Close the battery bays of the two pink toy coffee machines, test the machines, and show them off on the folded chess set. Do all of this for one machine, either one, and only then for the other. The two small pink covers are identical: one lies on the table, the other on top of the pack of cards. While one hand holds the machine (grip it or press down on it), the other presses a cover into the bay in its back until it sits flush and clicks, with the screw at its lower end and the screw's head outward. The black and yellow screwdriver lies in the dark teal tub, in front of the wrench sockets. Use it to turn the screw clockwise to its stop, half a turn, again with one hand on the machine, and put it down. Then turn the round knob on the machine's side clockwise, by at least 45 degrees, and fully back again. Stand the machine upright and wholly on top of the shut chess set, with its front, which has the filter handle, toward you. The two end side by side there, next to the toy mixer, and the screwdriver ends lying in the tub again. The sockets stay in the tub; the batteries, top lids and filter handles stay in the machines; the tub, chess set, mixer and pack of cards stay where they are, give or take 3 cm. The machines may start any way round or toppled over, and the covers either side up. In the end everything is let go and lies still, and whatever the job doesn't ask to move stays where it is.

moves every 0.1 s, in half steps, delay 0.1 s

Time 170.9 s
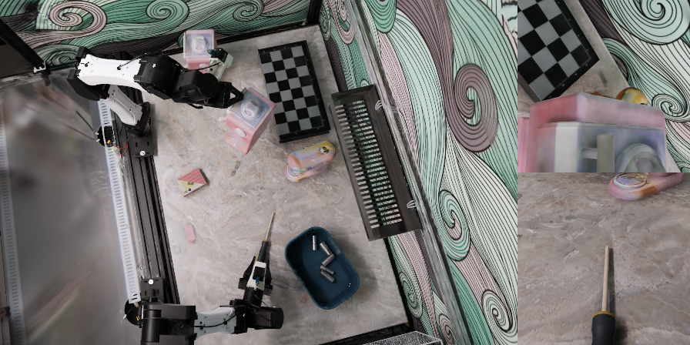C576 R502835262521534592597501477039 L490765369572565522569436466007

L496486590507458505494
L494488592507456505494
L492490582507460505494
L494492590509456505494
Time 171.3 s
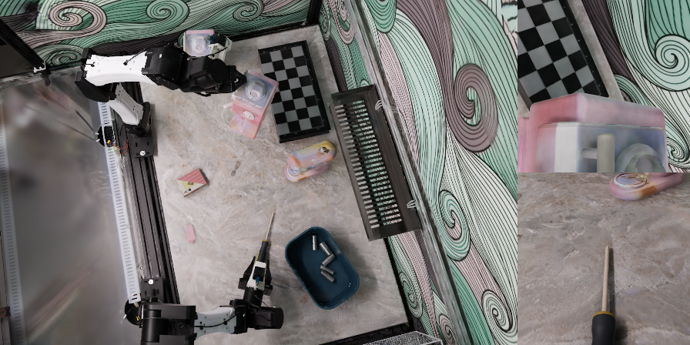C576 R502835262521534592597501477039 L492763380567566534574436478007

L496494592509456505494
L495494584509460505494
L498502589511456504494
L498508591512456502494
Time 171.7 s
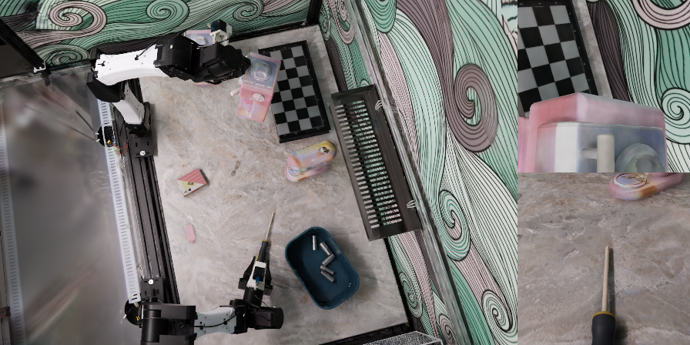C576 R502835262521534592597501477039 L495763393559566547577437492007

L496508580512460502494
L503514583514458502494
L511516583516456498494
L512512577516458496494
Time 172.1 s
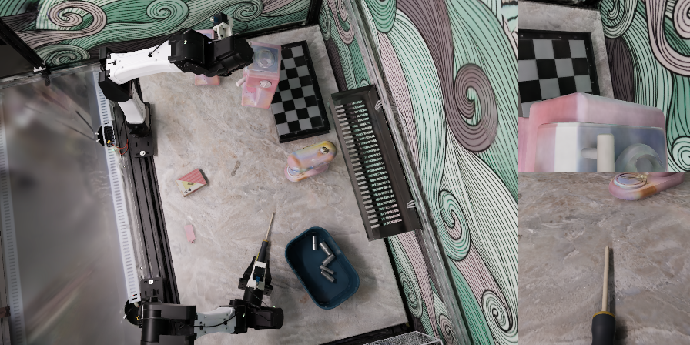C576 R502835262521534592597501477039 L498768403548566557579439504007

L514518581519456493494
L514522581521456493494
L514522579521458493494
L518534580521458495494
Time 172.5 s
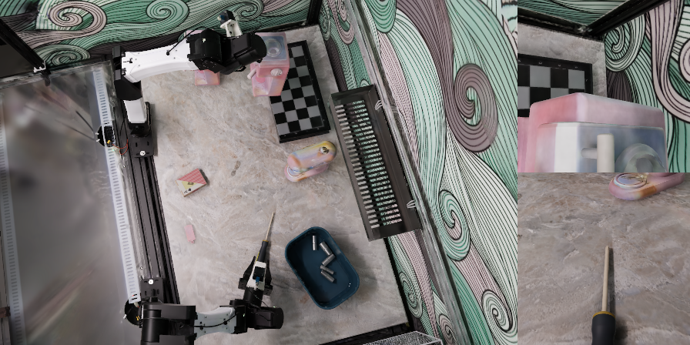C576 R502835262521534592597501477039 L503772413541562567575435515007

L520544578522460499494
L517544572520462499494
L518540562518468501494
L518534554516474502494
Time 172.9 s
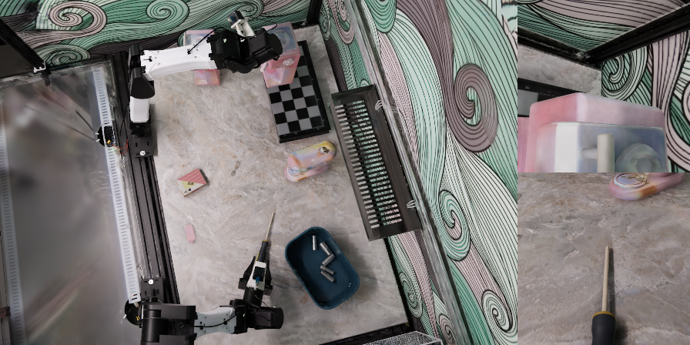C576 R502835262521534592597501477039 L509780421533559574571433521007

L521528547516480500494
L523520543514484500494
L511500535516486498494
L503500530514488498494
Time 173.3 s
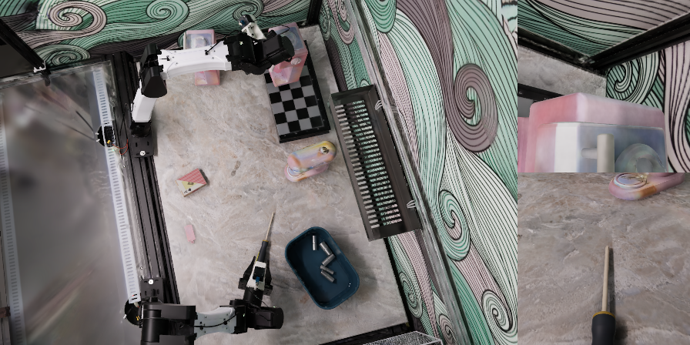C576 R502835262521534592597501477039 L516790427529559576571433524007

L496502525514488500494
L489502524514488502494
L483516521513488508494
L479528519512488510494
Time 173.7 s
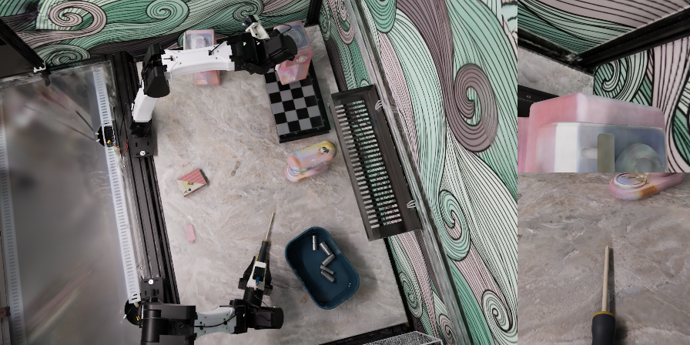C576 R502835262521534592597501477039 L518789427532556576567430524007

L477530520512488512494
L477520520512488510494
L480512517511490508494
L484508517509492505494
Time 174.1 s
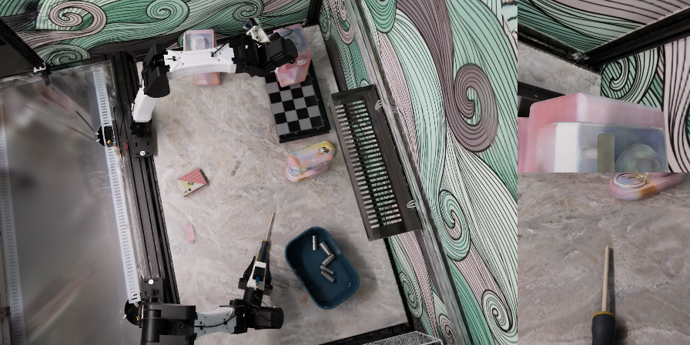C576 R502835262521534592597501477039 L518794427531557576568431524007

L488510512507494505494
L489512510505494503494
L489514510503496506494
L487512508503496506494
